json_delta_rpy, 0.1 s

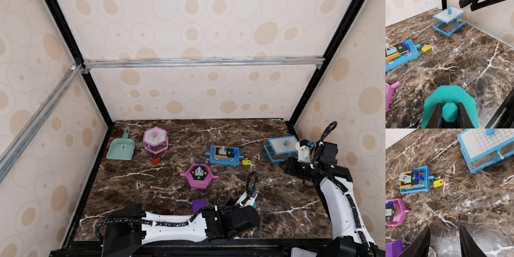R 329 -336 197, 60 23 -77, -13 -92 -38, 37. L 183 -155 170, 67 -54 -52, -64 -77 -2, 18. Camera -109 38 907, 67 2 -74, 2 -100 -1

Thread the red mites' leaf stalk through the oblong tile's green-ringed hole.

{"left": {"position": {"x": -0.1, "y": -0.3, "z": -0.3}, "grip": 0.00}}
